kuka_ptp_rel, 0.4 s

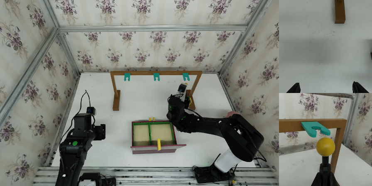R joints 38 95 45 41 72 3, 388 -206 224, 82 -57 -3, -57 -82 9, 11. L joints -5 48 46 -49 0 0, 238 280 182, 63 -6 -77, -10 -100 0, 70. Camera -109 95 891, 61 -6 -79, -10 -99 0

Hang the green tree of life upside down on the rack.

R: PTP_REL {A1 0.13, A2 0.04, A3 0.29, A4 -0.41, A5 0.29, A6 0.21}
R: GRIP(0.0)
L: GRIP(69.7)
